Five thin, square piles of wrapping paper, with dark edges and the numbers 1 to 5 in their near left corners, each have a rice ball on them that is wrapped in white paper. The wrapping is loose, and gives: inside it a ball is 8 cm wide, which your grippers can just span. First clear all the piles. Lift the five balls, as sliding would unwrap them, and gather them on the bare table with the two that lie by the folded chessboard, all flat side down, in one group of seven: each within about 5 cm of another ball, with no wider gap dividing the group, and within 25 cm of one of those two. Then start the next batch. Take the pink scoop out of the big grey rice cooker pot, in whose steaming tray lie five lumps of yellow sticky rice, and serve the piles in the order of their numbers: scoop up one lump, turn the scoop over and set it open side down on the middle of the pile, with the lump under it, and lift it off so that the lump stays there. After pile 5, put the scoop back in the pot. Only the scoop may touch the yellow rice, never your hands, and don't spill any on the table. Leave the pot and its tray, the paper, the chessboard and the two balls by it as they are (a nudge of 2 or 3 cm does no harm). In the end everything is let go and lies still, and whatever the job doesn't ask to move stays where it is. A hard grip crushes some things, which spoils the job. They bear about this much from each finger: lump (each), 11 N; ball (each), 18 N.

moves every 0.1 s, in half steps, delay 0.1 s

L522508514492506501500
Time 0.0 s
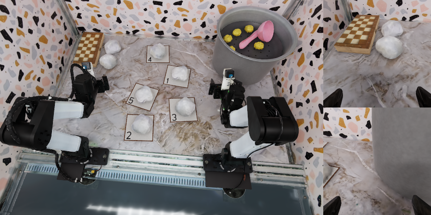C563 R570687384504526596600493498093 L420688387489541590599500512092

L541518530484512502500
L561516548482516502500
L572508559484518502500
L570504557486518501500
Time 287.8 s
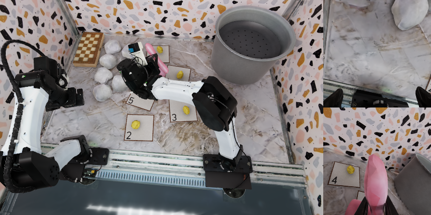C563 R493656395534515593584451477022 L408672342495597523598500520091

R575482522502516536490
R564484518501514530490
R570478519503516534490
R572474519504516536490
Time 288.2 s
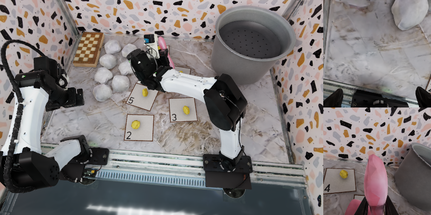C563 R504653398538520590589466470022 L408672342495597523598500520091

R560478516503514530490
R566474517503516534490
R570470519504516538490
R556472514503514532490
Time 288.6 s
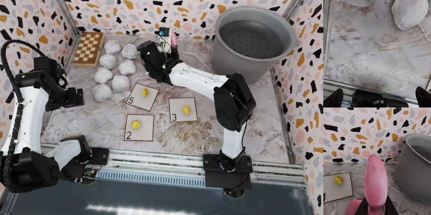C563 R514651401541526587591480463022 L408672342495597523598500520091

R564466516504516536490
R568464515504516540490
R554474513503514532490
R564472514504516536490
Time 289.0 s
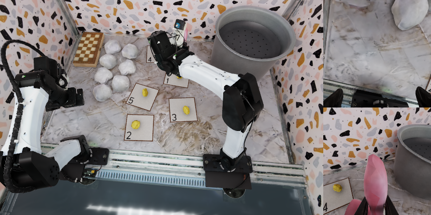C563 R524647404543532584589497455022 L408672342495597523598500520091

R568472513504518540490
R551476509503514532490
R564472512503516534490
R567470511504518538490
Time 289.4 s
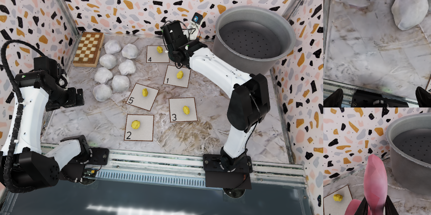C563 R535645407544539581584513448022 L408672342495597523598500520091

R549476507503512530490
R561474508503516534490
R563474508504516538490
R574472513505520546490
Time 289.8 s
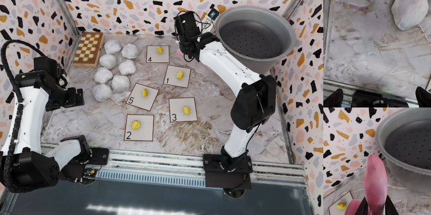C563 R544642409544545578576527441022 L408672342495597523598500520091

R586470513505522550490
R585472509505522550490
R579476508505522552490
R573482507505520552490
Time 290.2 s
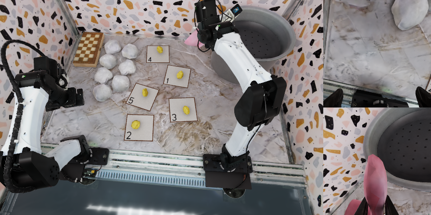C563 R558638412542553574559545434022 L408672342495597523598500520091

R573486509505520552490
R573498511503520550490
R572504515503520550490
R573518521501520550490
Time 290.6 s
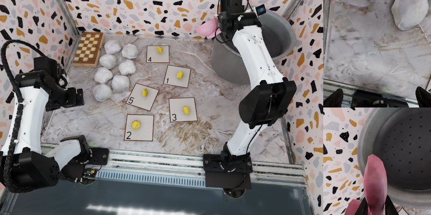C563 R572634413537559572537562430022 L408672342495597523598500520091

R571534527499520550490
R545542524496512537490
R543548524496512535490
R547548525498512536490
